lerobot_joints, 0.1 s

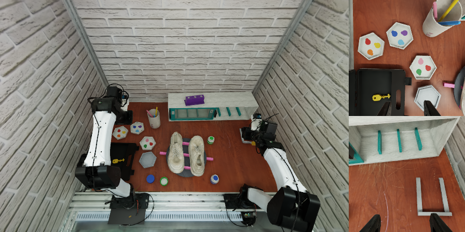R joints -14 64 46 -20 -7 -6, 341 -371 180, 78 -8 -62, -10 -100 1, 54. L joints 4 89 105 -82 1 2, 332 318 280, 40 0 -92, 1 -100 0, 38. Camera -117 65 879, 63 0 -78, 0 -100 0
{"right_j1.pos": -14.3, "right_j2.pos": 64.0, "right_j3.pos": 45.9, "right_j4.pos": -20.0, "right_j5.pos": -7.0, "right_j6.pos": -6.3, "right_grip.pos": 62, "left_j1.pos": 3.8, "left_j2.pos": 89.1, "left_j3.pos": 104.9, "left_j4.pos": -81.8, "left_j5.pos": 1.1, "left_j6.pos": 2.3, "left_grip.pos": 43}

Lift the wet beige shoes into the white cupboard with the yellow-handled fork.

{"right_j1.pos": -24.8, "right_j2.pos": 58.9, "right_j3.pos": 44.1, "right_j4.pos": -29.5, "right_j5.pos": -15.0, "right_j6.pos": -15.2, "right_grip.pos": 63, "left_j1.pos": 3.8, "left_j2.pos": 89.1, "left_j3.pos": 104.9, "left_j4.pos": -81.8, "left_j5.pos": 1.1, "left_j6.pos": 2.3, "left_grip.pos": 43}
